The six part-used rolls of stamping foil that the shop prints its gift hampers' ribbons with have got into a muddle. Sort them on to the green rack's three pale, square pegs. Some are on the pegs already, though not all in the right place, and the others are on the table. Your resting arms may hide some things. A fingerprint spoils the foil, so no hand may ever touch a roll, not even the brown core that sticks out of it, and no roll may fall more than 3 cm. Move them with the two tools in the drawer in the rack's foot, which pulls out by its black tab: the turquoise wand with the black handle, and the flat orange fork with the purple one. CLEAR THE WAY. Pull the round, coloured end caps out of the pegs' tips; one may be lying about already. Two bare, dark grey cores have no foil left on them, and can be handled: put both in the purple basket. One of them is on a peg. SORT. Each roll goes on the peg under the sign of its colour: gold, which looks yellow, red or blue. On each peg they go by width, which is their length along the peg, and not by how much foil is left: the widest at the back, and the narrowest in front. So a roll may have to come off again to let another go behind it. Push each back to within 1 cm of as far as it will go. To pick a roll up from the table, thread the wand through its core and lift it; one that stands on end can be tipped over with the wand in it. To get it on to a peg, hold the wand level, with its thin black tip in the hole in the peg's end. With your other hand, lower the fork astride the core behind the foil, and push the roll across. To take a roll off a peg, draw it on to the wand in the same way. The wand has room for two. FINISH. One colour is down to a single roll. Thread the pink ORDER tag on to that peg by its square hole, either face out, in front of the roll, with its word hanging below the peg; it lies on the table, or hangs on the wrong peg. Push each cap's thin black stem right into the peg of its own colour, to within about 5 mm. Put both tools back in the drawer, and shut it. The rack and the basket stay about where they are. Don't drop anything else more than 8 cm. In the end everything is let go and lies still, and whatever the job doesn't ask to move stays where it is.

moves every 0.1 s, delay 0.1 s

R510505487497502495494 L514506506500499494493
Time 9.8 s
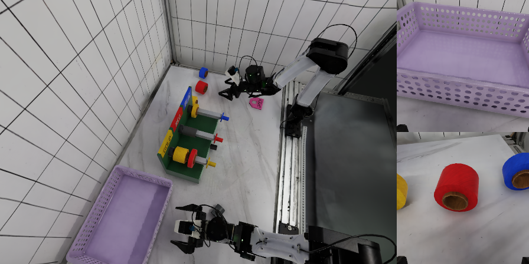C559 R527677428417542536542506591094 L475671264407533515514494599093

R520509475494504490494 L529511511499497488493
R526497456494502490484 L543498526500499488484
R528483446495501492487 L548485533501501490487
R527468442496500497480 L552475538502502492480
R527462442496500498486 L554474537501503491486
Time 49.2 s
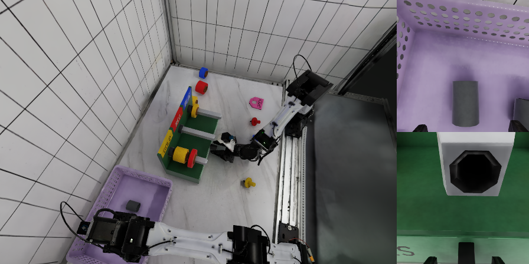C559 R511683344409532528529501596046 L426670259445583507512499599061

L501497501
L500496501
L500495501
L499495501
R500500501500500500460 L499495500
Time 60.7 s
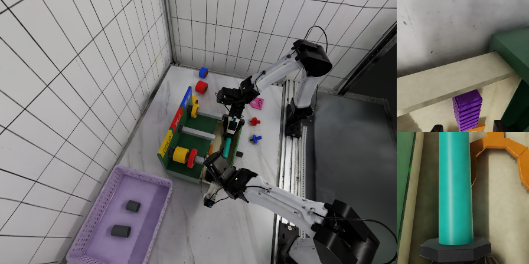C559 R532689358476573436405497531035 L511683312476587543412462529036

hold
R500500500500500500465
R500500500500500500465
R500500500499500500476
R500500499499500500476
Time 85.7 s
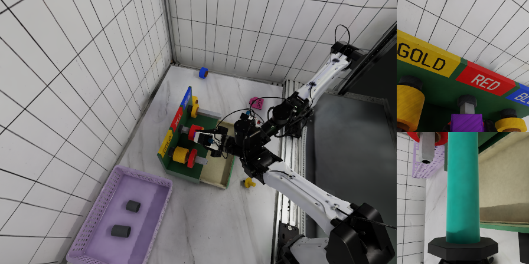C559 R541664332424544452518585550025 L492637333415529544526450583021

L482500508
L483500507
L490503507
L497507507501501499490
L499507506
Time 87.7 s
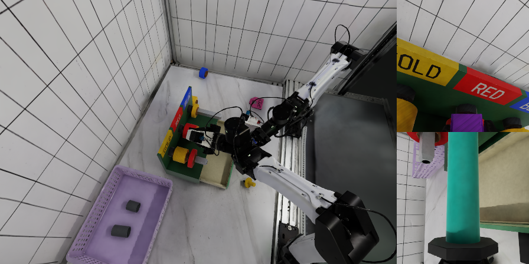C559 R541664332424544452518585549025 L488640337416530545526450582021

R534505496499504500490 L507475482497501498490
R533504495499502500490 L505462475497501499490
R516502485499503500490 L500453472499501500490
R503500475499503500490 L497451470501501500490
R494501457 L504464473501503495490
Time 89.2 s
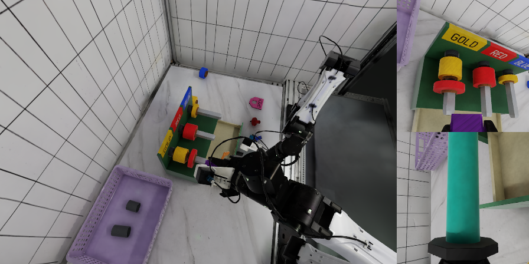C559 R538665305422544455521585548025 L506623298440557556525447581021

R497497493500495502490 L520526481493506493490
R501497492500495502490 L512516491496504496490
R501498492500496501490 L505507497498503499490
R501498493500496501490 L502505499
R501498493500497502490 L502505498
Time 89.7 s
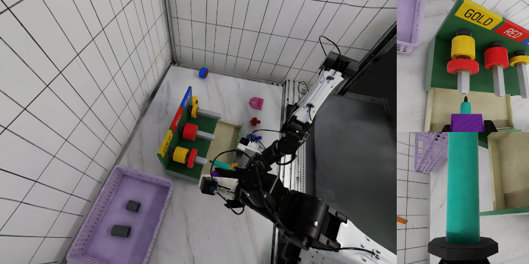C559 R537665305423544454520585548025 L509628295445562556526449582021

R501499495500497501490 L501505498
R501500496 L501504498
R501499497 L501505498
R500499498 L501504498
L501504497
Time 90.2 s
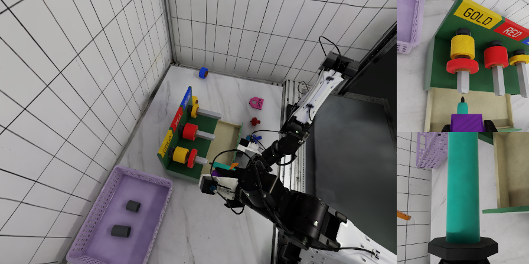C559 R537665304424544452518585549025 L509628295445562556526449582021

L501503498
L501502498
hold
L501498499
L501497500
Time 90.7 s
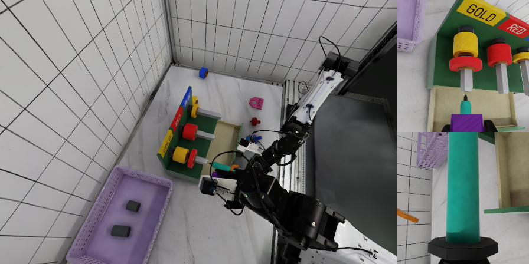C559 R537664304424543452518585549025 L509629294446563556526450582021

L500498500
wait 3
R498499501
R496498501499501500490
R494499502
R492499503
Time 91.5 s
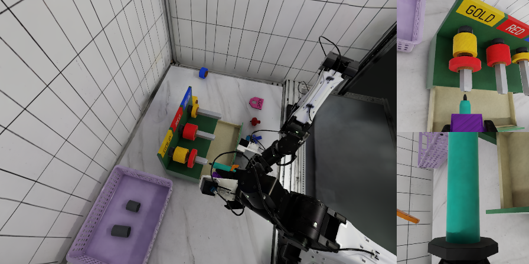C559 R537664303423543452518586548025 L509629294446563556527450582021

R494500503
R497500501
hold
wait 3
R496500501500500501490 L477490503502495508490
R493499502 L455481506505489515490
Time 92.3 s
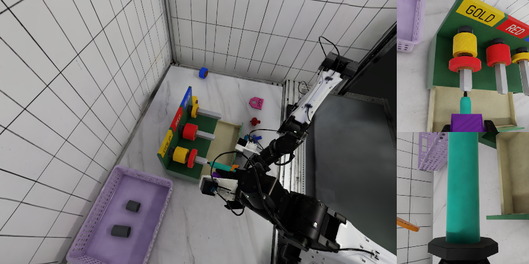C559 R535664304423543452518586548025 L509628294445562556527449582021

R491501503501501502490 L438476506507486521490
R491501504 L430473505507484524490
R495502503 L434473502507484525490
R497501502 L440475502507485524490
R499501502 L454486510507489519490
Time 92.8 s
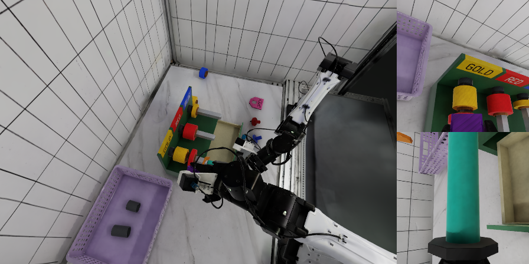C559 R533664305422542453517586548025 L488623297426545550526450583021

L466496517506492514490
L479504518505495510490
L487509515504496507490
L494511511503497505490
L497514509502497503490
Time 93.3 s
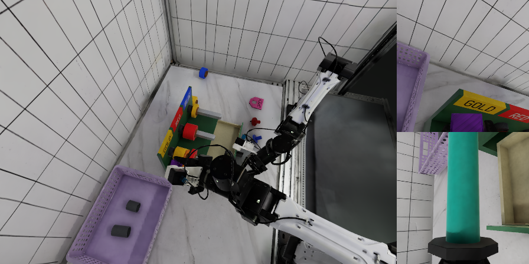C559 R533664305422542453517586548025 L478624302417531546527450582021

L500517510
L502520510500499500490
L501512503
L500504496
L500499496
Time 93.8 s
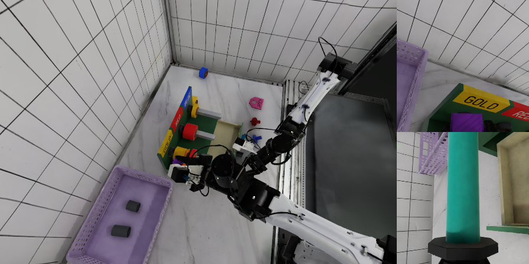C559 R533664305422542453517586549025 L478629305417531546527450582021

L501500498
L501500498
L501499498
L501500498
L501500498
L501500498
L501499498
L500498498
L500498499
hold
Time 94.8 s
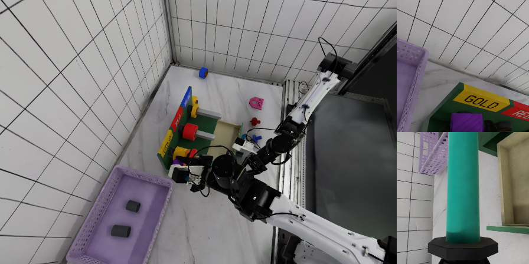C559 R532664305422542453517586548025 L479629304417530546527449582021

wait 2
L500502501499499501490
L500504502
L500507504
L501509506
L501511508
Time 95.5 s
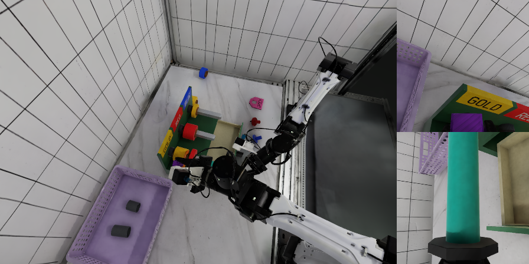C559 R532664305422542453517586548025 L478630303415530544526450583021

L502513510
L502515511
L502517511
L501515510
L500512508
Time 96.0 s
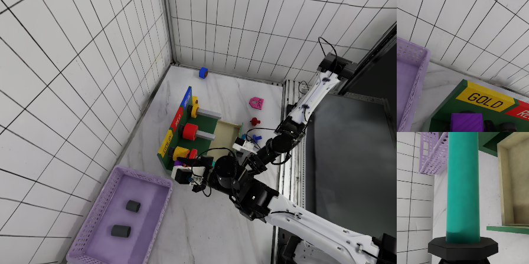C559 R533664305422542453517586548025 L479633305415529544526450583021

L499508506
L499508506
L500509506
L500509506
L500508505
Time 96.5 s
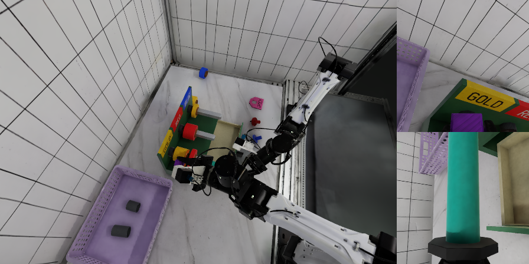C559 R533664305422542453517586548025 L479633306415528544526450582021

L500505503
hold
hold
hold
L501505504
L501510507501500500490
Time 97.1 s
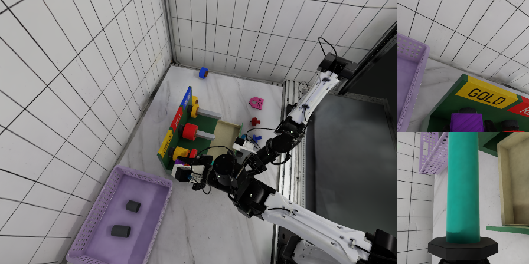C559 R533664305422542453517586548025 L479635307415530544526450583021

L502514508
L502516507500500499490
L500508503
hold
L512495492
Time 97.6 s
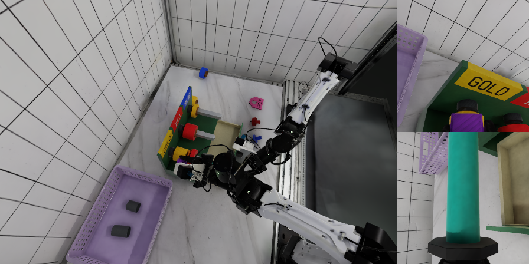C559 R533664305422542453517586548025 L480640310416531545526450583021

L526493485500498501490
L538493482
L542492481
L539497484
L536504485499499498490
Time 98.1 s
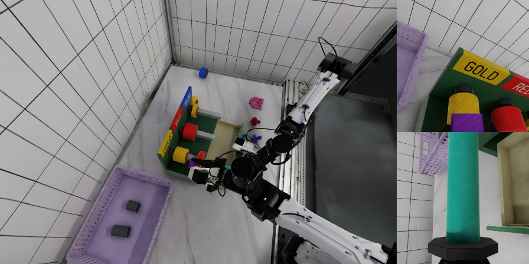C559 R533664305422542453517586548025 L492638306416528546528450582021

L528506488
L521505488
L515504491
L514503492499499499490
L509505495
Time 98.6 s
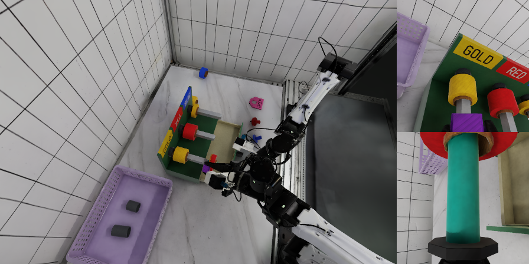C559 R533664305422542453517586548025 L501638303416529546528449582021

L504506497
L500505498
L500504498
L500503498
L500502498
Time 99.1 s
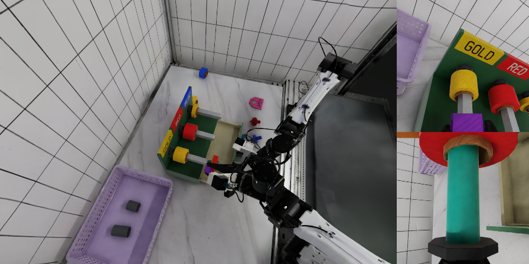C559 R533664305422542453517586548025 L503639303416529546527450582021

L500501498
L500501498
L500501498
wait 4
L497494496498501499490
L493489493497502498490
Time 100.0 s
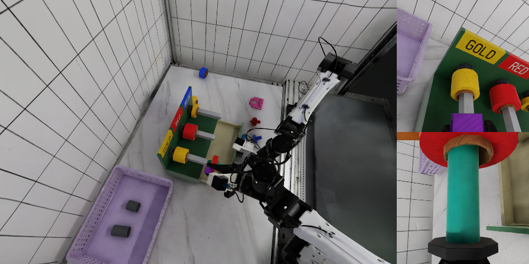C559 R533664305422542453517586548025 L503640303416530546527450582021

L491474487497503499490
L491458482
L492451477499501502490
L494451477
L498474487497502495490
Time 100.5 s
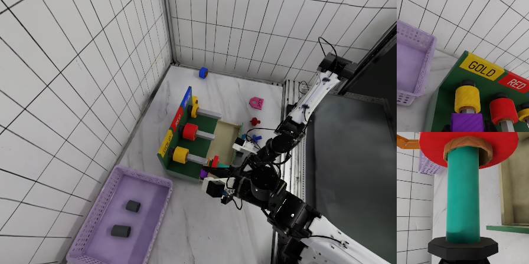C559 R533664305422542453517586548025 L498626294415528544525449582021

L500493497496503490490
R514501499501501499490 L515509518494507484490
R529502499501503499490 L526517531493510480490
R535500497501503500490 L538511548494514477490
R533497495499503501490 L544505556494517476490
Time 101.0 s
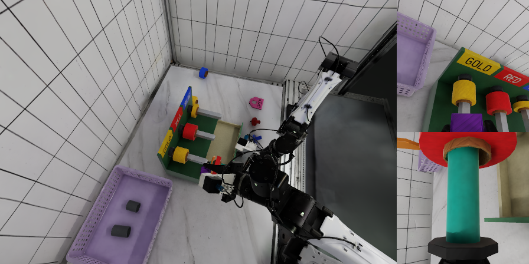C559 R539666305423544455519584551025 L503626301425544549525450583021

R520491497496503505490 L539502550495514478490
R512488501494503508490 L536504542494511481490
R506497519497504507490 L527506527495507485490
R502503533500505506490 L520504520496506489490
R508498541501501503490 L511501506497502493490
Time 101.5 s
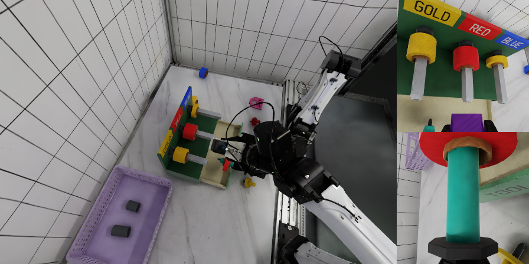C559 R547672312420546461521582554025 L516626319443560556528450582021

R514492542501497501490 L507498498499500497490
R517479531497493501490 L504496496
R519476520494489501490 L503495497
R512480508494489500490 L503495498
R507485502495489500490 L503495498
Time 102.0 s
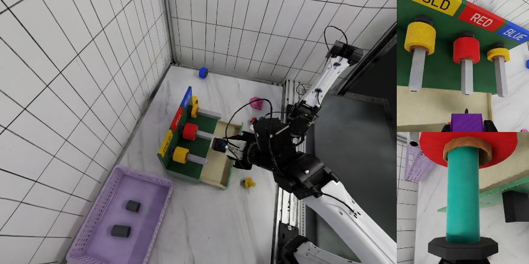C559 R551667330419543460520584550025 L516627319445562555526450583021

R496490496497490500490 L503495498
R488491493497491501490 L503495498
R485492493498493501490 L502495498
R485491491498494502490 L501495499
R489485486497493504490 L500495500
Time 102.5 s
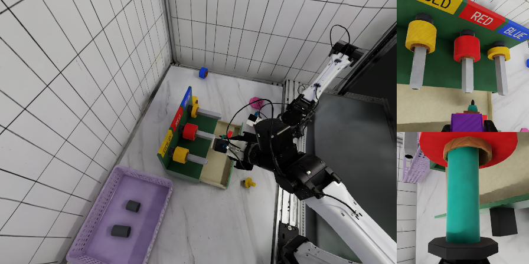C559 R548669335422548460524582551025 L517627319445563555526450583021

R492480483495493505490 L500495500
R494477481495493506490 L500496501
R494476482494494506490 L500498501
R494476482495494506490
R494477483495494506490
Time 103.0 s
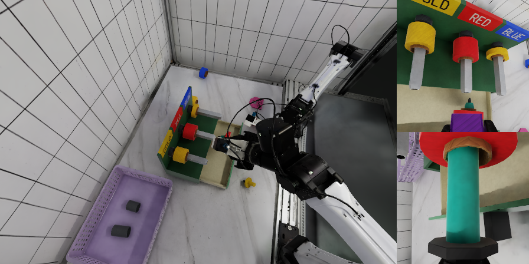C559 R547669334423548459524582552025 L517626319445562555526450582021

R495480485495495506490
R497488490497497504490
R499495495498498502490
R500498498
hold
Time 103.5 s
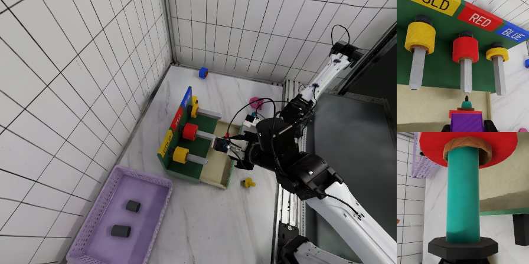C559 R546664330422543453517585549025 L517626319445562555526450582021

hold
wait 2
R498500501
R496499501
R494499501499501500490
R492499501
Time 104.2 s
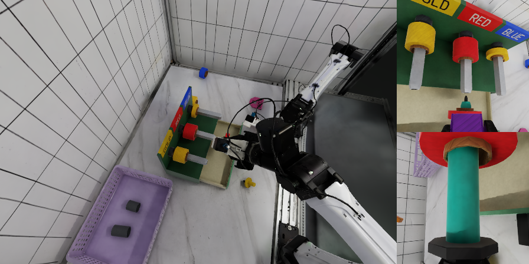C559 R545664330422542453517586549025 L517626319445562555526450582021

R494500501
R496500500
R498499500
hold
hold
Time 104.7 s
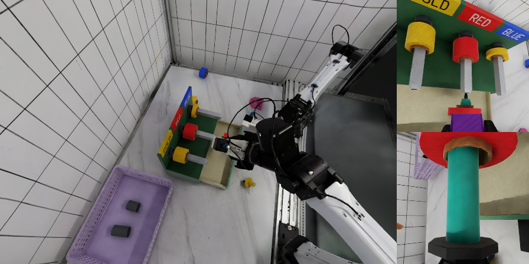C559 R544664330422542453517586548025 L517626319445562555526450582021

hold
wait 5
R498500499501499499490 L491485495505492512490
R497501499501498499490 L483471490511483525490
R495500503 L487474488512481530490
R495500508 L492483487510481529490
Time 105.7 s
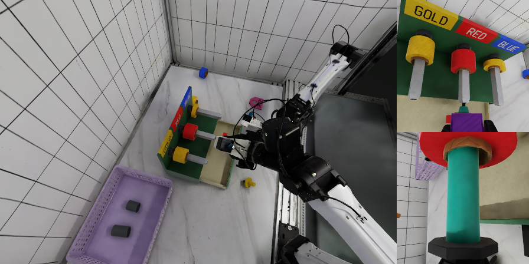C559 R542664331422542453517586548025 L516621318431549554527449581021

R497501506 L494490491508484523490
R499502503 L494495493506486518490
R501502501 L494505499504489512490
R501502501 L495515504501493507490
R501502501 L497521507500495504490
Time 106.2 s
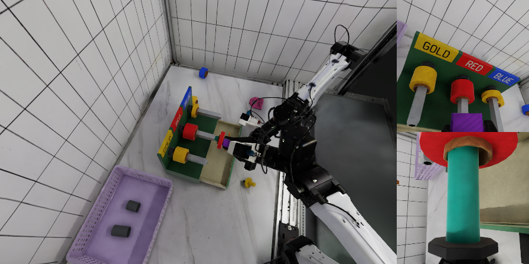C559 R541664332423542452517586548025 L516620317417530547527448581021

R501502501 L499526509499497501490
R501502501 L501527507498499500490
R501502501 L502524506
R501502501 L501517504498500499490
R501502501 L501512503
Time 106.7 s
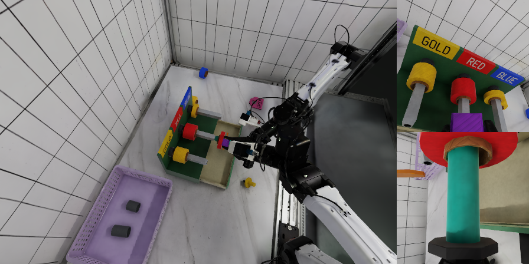C559 R541664332423542452517586548025 L516626320416529545526449582021

R501502501 L501509501
R501502501 L501508500
L500508500
L500508500
L500508500
L500508500
L500507500
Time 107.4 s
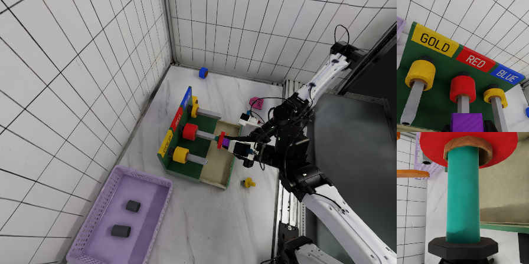C559 R541664332423542452517586549025 L516627321416529545526449582021

L500506499
L500505499
L500505499
L500505499
L500504499
L500502499
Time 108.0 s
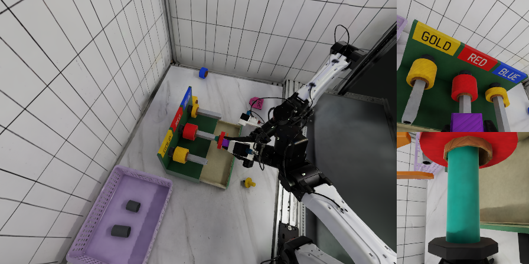C559 R541664332423542452517586549025 L516628321416530545526450582021

hold
hold
L501506505502500500490
L502512510503500501490
L503520514
L504522516502500500490
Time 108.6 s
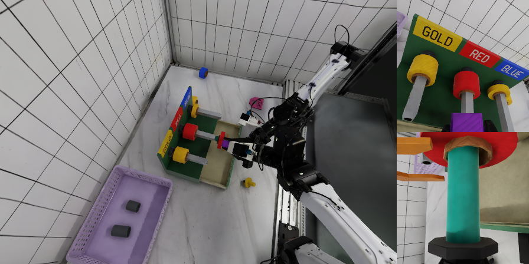C559 R541664332423542452517586549025 L517632322416531545526451583021

L503517514
L503512512503500501490
L502506507
L500500504
L485489507503500502490
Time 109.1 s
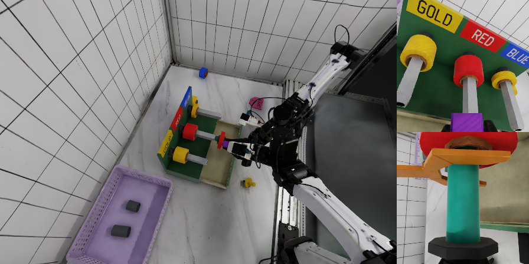C559 R541664332423543452517586549025 L519641326417532545526451583021

L471483510504502502490
L462483514503502502490
L458481515503502503490
L461485516502503503490
L463487516502503503490
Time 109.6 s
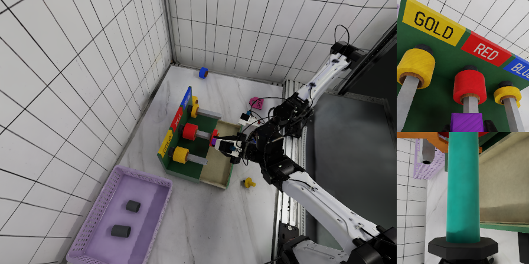C559 R541664332423543452517586549025 L506641329416532544525450583021

L467488515502503503490
L469489512501501503490
L476489510501501503490
L480488508501501503490
L483488506501501503490
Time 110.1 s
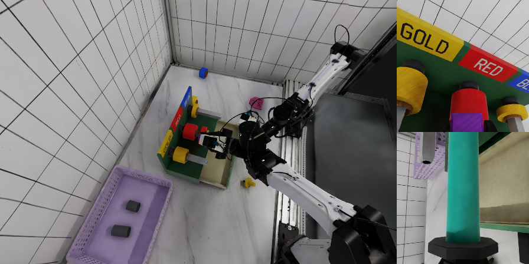C559 R541664332423543452517586549025 L497641333417532545525450583021

L483487505501501503490
L490491505
L496494505500501502490
L498494504
L498494504
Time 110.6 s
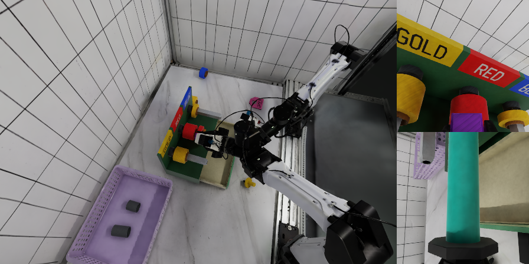C559 R541664332423543452517586549025 L495641334417532545526450583021

L498493503
L498494503
L497493503
L497494503
L498494503
L498494503
L499494502
L499494502
L499495501
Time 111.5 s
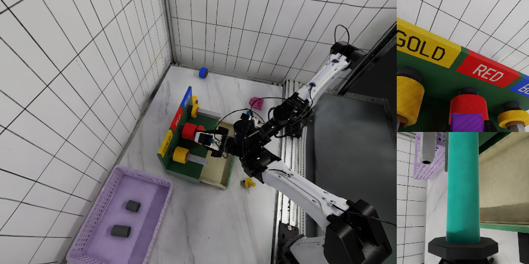C559 R541664332423543452517586549025 L494641334417531545527451583021

L500496501
L500498501
hold
hold
hold
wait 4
